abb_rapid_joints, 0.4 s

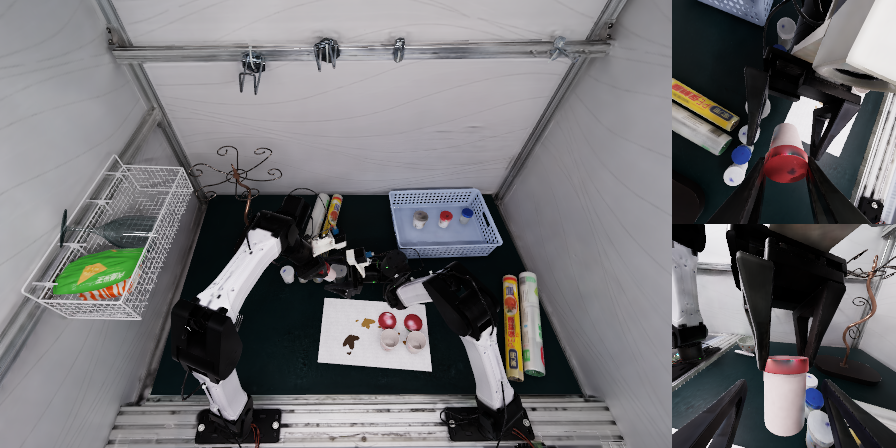R joints 32 130 64 79 -61 7, 340 87 150, -7 99 11, 100 6 7, 76. L joints -21 102 96 -68 23 45, 338 105 182, 8 -46 -88, -94 -33 9, 42. Camera -83 62 905, 62 0 -78, -1 -100 -1
T_ROB_R: MoveAbsJ [32.2,130.3,64.2,79.0,-60.8,7.2], vmax, fine, tool0;
T_ROB_R: g_MoveTo 75.6;
T_ROB_L: MoveAbsJ [-21.4,101.6,95.7,-68.2,23.5,45.2], vmax, fine, tool0;
T_ROB_L: g_MoveTo 41.5;

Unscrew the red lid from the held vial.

T_ROB_R: MoveAbsJ [32.1,130.8,64.2,78.1,-60.8,6.3], vmax, fine, tool0;
T_ROB_R: g_MoveTo 77.0;
T_ROB_L: MoveAbsJ [-21.3,101.9,95.9,-68.3,23.2,45.0], vmax, fine, tool0;
T_ROB_L: g_MoveTo 34.2;
